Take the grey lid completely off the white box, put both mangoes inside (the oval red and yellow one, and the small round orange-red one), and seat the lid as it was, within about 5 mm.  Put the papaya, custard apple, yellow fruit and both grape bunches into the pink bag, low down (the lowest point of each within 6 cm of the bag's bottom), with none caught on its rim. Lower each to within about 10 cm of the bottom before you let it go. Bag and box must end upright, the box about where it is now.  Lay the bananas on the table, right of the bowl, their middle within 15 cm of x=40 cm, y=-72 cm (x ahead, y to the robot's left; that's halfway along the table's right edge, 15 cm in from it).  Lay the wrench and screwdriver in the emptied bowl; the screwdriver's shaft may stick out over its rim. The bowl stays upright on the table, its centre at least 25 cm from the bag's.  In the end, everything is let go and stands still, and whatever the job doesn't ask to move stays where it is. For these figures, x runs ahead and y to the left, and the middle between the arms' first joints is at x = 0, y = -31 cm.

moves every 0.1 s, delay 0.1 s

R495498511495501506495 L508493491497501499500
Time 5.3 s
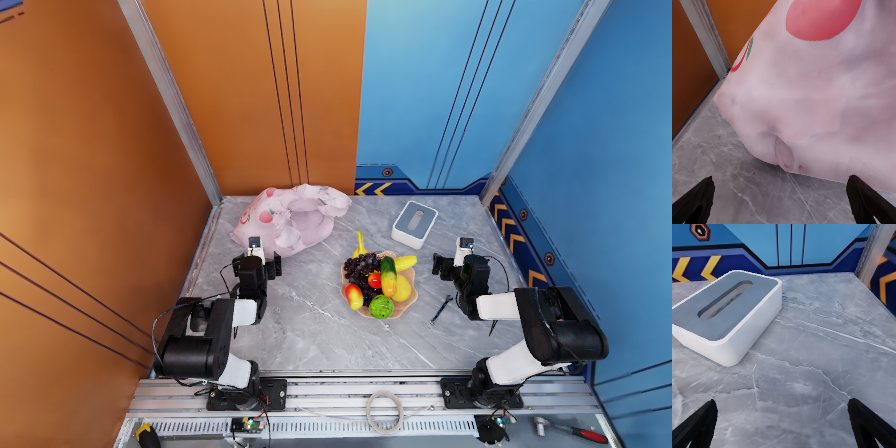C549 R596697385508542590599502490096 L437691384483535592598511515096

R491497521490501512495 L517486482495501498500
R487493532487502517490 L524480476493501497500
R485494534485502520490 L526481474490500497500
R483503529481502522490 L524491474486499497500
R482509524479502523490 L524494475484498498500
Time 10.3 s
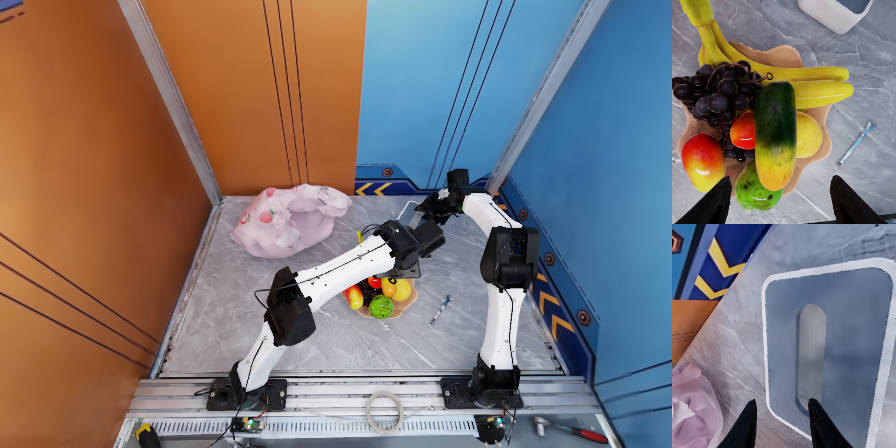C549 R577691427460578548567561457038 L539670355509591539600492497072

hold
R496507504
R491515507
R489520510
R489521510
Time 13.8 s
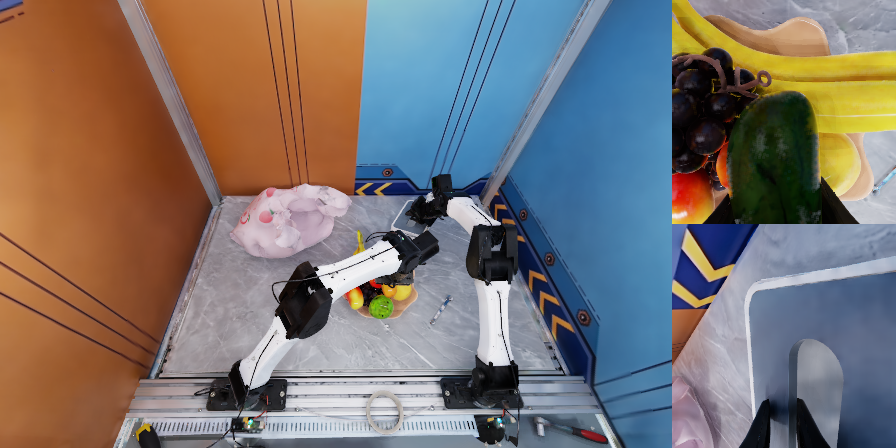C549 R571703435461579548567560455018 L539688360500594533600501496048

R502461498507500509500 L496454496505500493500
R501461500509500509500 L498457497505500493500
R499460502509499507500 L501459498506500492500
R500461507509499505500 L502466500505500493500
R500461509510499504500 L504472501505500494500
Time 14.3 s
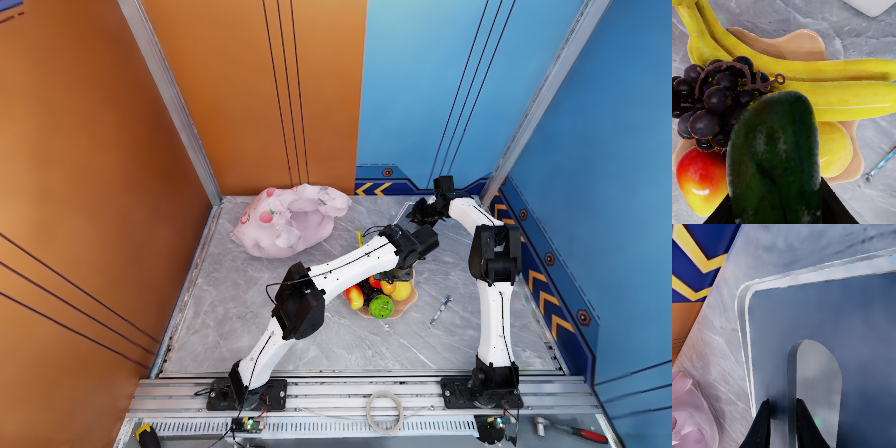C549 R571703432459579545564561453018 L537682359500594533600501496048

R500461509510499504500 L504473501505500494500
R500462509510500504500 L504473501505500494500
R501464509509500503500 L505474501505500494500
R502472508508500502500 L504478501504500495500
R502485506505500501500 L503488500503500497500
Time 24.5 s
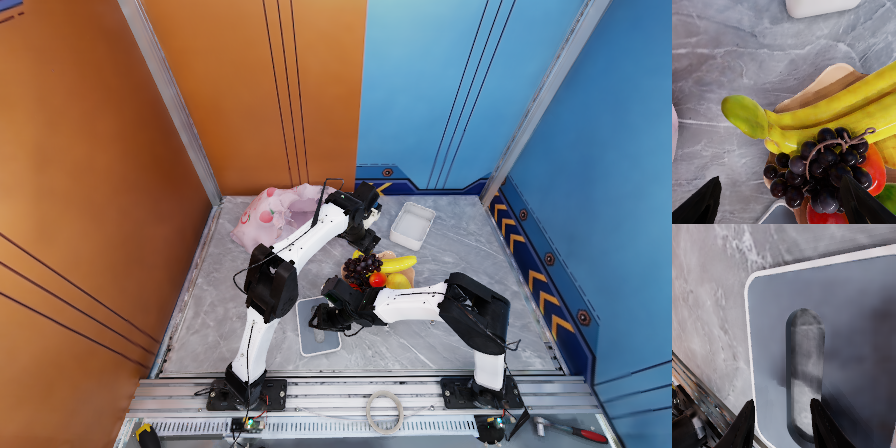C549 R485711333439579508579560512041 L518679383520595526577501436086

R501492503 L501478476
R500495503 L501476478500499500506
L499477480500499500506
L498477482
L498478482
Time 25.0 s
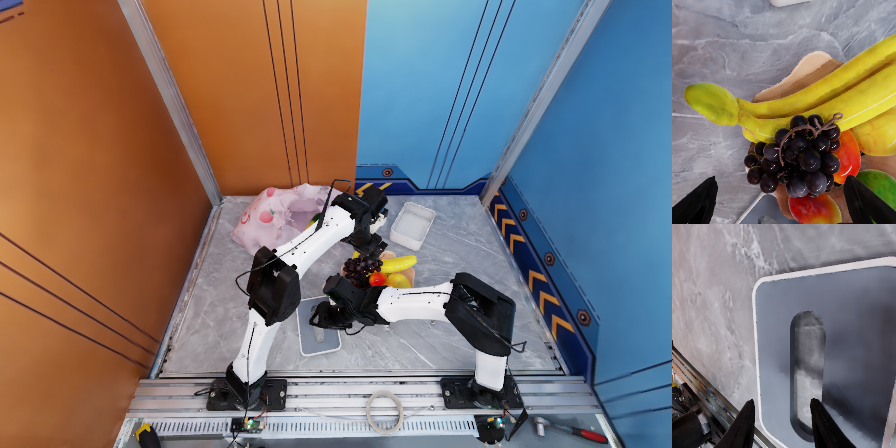C549 R485708334438578509578561513041 L521678377519595523576500434092

L497479482500499500500
L498478482
L498477483
L498478484501499500500
L496479486
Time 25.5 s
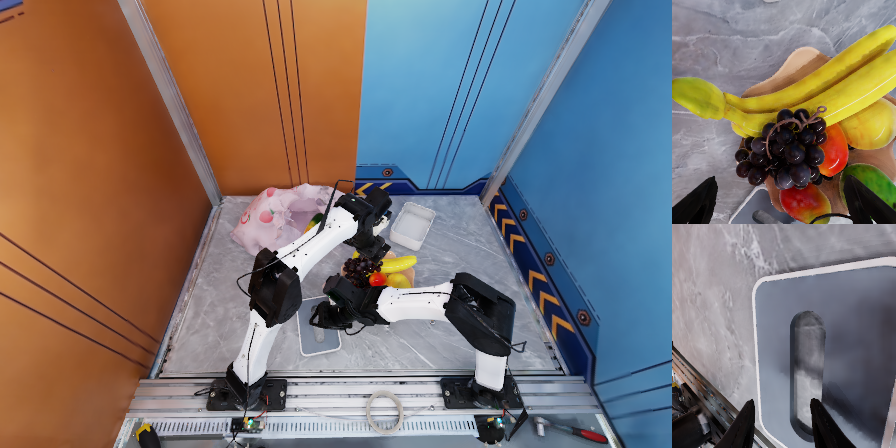C549 R485708334438578509578561513041 L523677374519596521575499434092

L494481488
L493483490
L492483491
L492483491
L492483491
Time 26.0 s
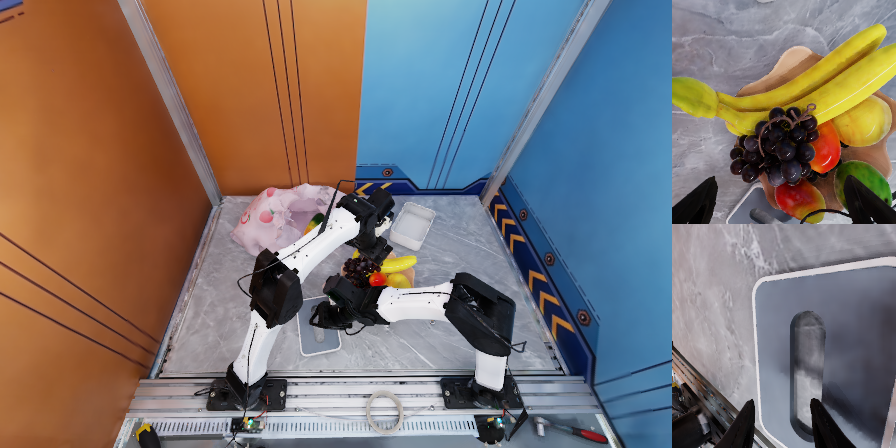C549 R485708334438578509578561513041 L524676373519596521575499433092

L494484492
L495490495
L497499497
L499504500
L500505500
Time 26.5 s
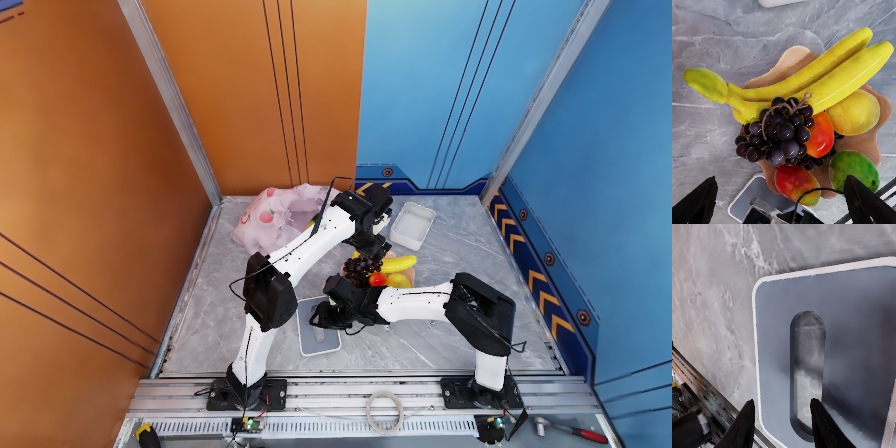C549 R485708334438578509578561513041 L522670371520595523576499435092

L500505501
L501505501
L501505501
L501505501
L501505501
L501504501
L501504501
R505489497501501497500 L501504501
R509478494503502494500 L501504501
R514467491504502491500 L501504501
R514458490506502490500 L500503500
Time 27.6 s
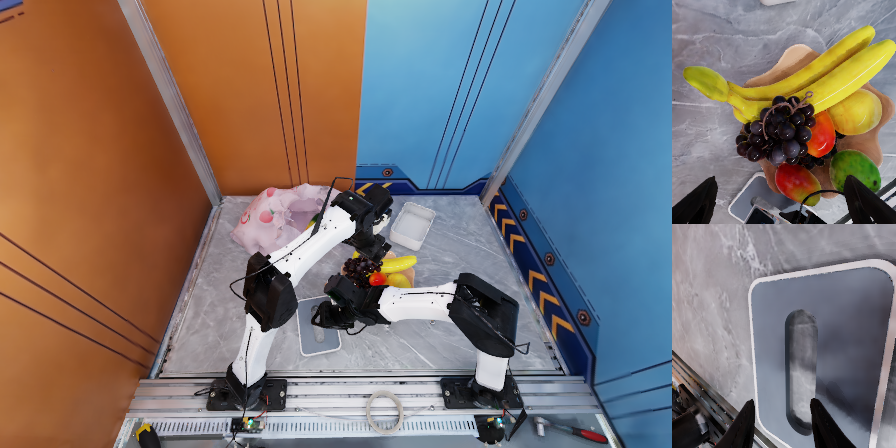C549 R487708334440579510580559512041 L522670371520595522576500435092

R515461483505500491500 L502513505
R519469478504499490500 L504523510
R524483471502497491500 L505533512
R525490467501495493500 L506536512
R525493464500494495500 L505533511
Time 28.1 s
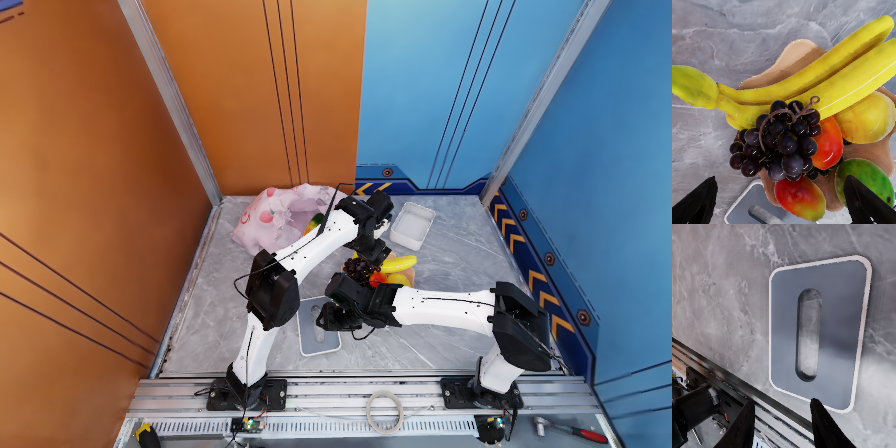C549 R492693327446583514584552517041 L523678372518596521576500435092

R526497463500494495500 L504527511
R518499474500496496500 L503524510502500498500
R511501486500498497500 L502524509502500498500
R506502495500500497500 L501517507
R505503497500500497500 L500510506
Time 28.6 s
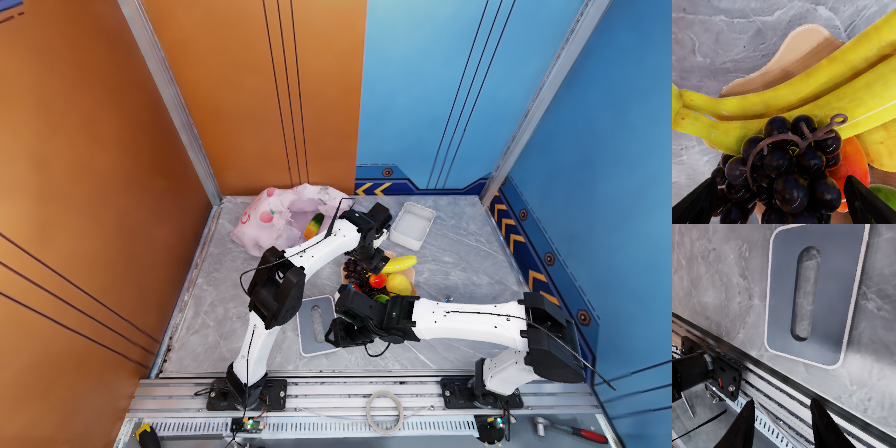C549 R498691316446583511583551523041 L524690373518596520576500435092

R504503497 L500503506501500498495
R504502497 L498502504501500499495
R504502498 L498502503500500500490
R503501498 L498502502500501500490
R501500498 L497501502500500501490
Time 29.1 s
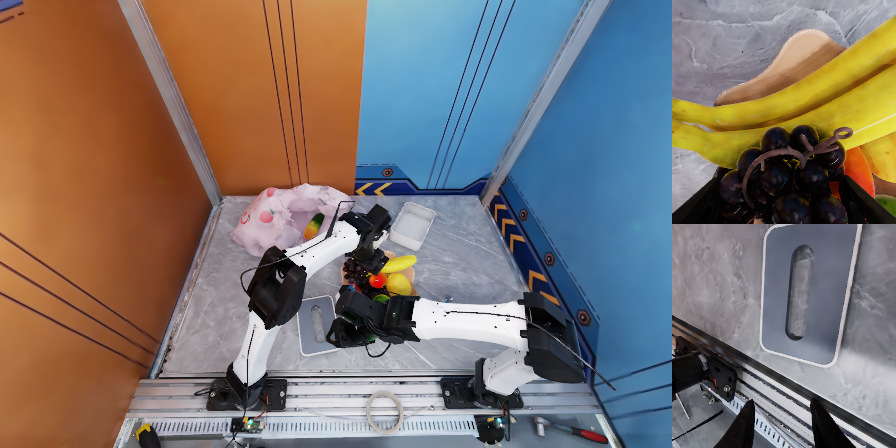C549 R499691316448584511584549523041 L524691374520596521576499434085

L496502501500500501490
L496502500500500501490
L497502500500500501490
L497502500500500501495
L497502499500499501495
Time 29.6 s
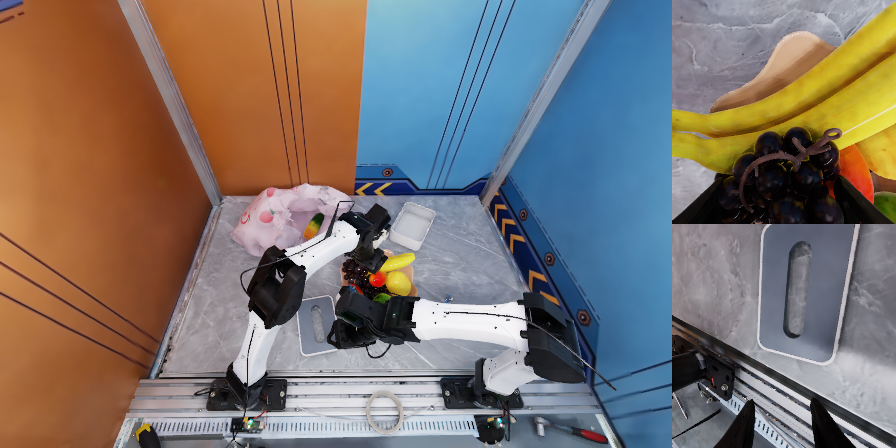C549 R499692316449585511585548523041 L525691374520595522575499434077

L497488499500499501495
L497475499500499501505
L496464499
L498458500500499500505
L501461498500500499505
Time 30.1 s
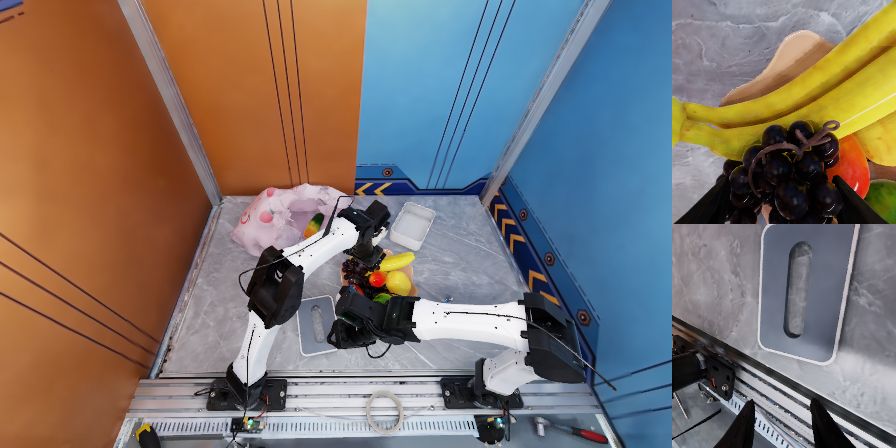C549 R499691316449585511585548523041 L523688374518596521576500434073

L502474495
L501481493499501500505
L501484493
L504481495500501499505
L506479497501501497505
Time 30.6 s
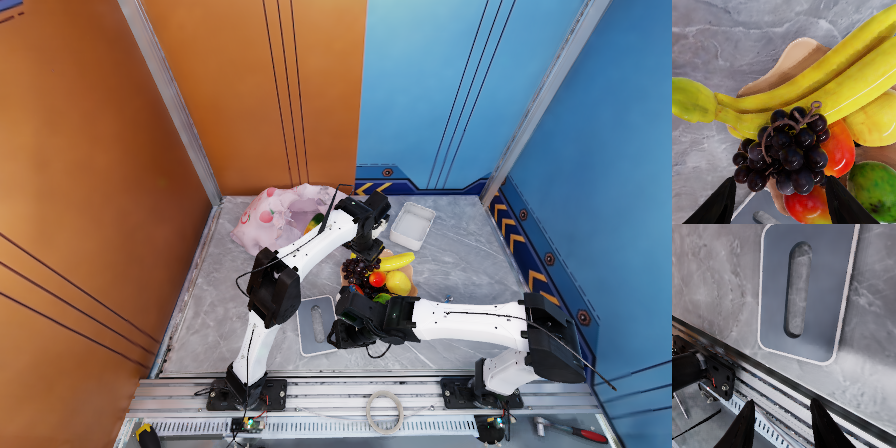C549 R499691316449585511585548523041 L521679374517596521576501435065

L506480497500501497500
L506481497500501498505
L506480497
L506482497500501497505
L505487496500501498505
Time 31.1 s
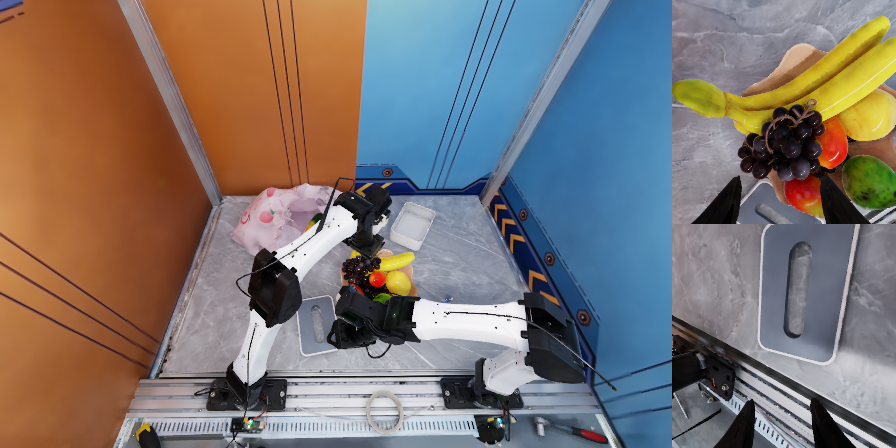C549 R499691316449585511585548523041 L521675374517596522576501435057

L506489497
L507490497500501497505
L507490498501501497500
L507490498501501497505
L508490498501501496505
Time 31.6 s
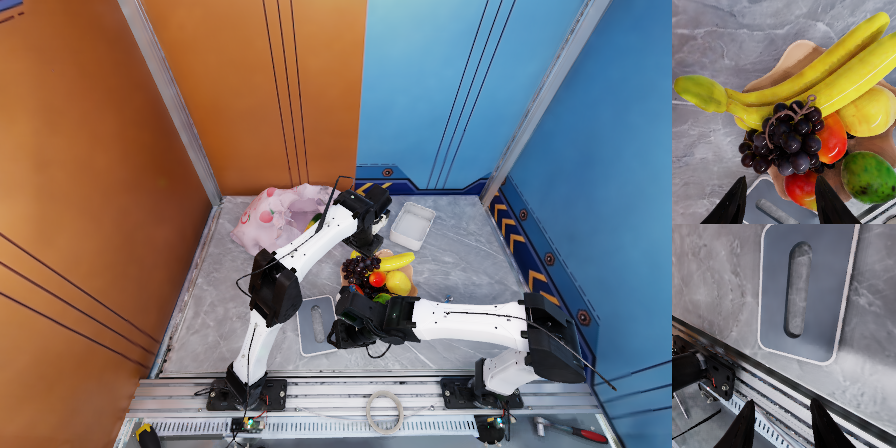C549 R499691316449585511585548523041 L521674373516596521576501435050

L507490498501501497500
L506493498501501497505
L505495498
L503498498500501499505
L503498498500501499505
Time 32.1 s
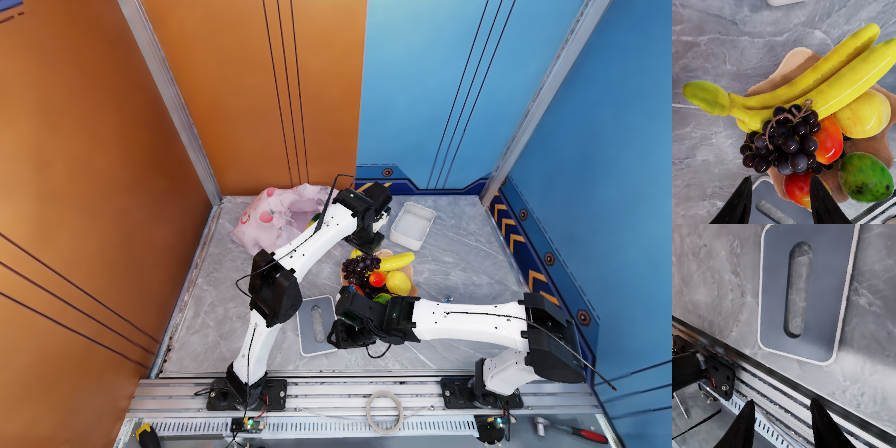C549 R499691316449585511585548523041 L521672374518596522576501435042

L502498499
L501498499500500499505
hold
L500499500500500500505
L500499501500500500505
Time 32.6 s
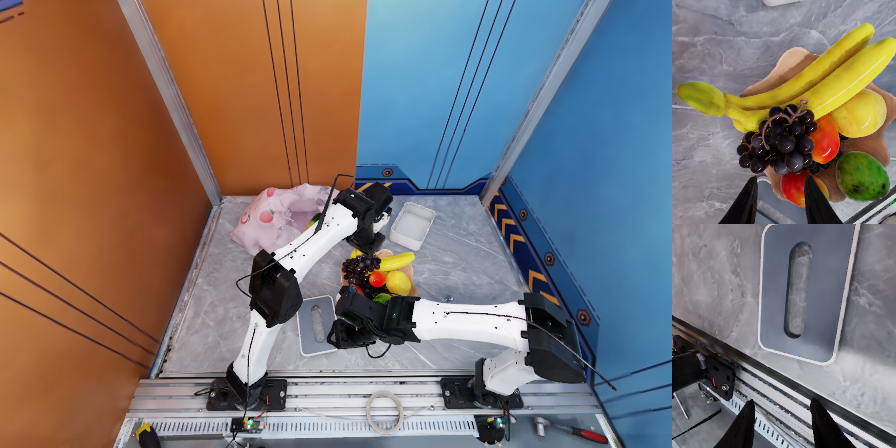C549 R499691316448585511585548523041 L522672373519596522576500435034

hold
L499500500500500500505
L499502499
L499502499499500501505
L499502499499500501505
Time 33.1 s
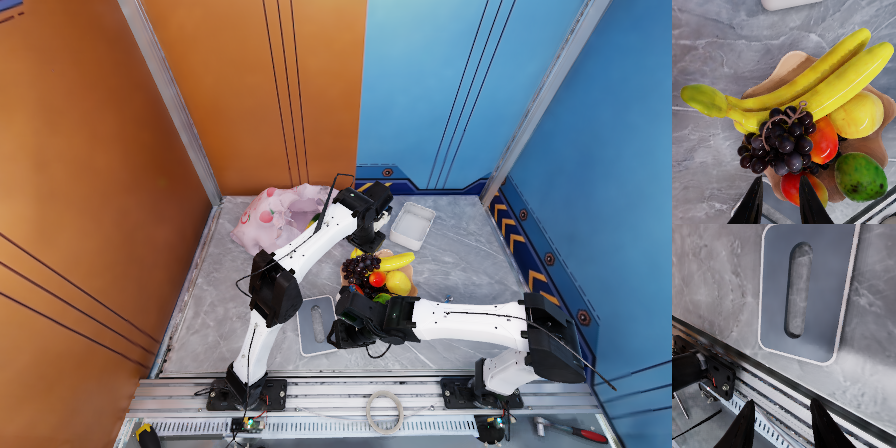C549 R499691316448585511584548523041 L522671374519596522576500435027

L499502499
L500502500500500500505
hold
L500502501500500500505
L500502501500500500505
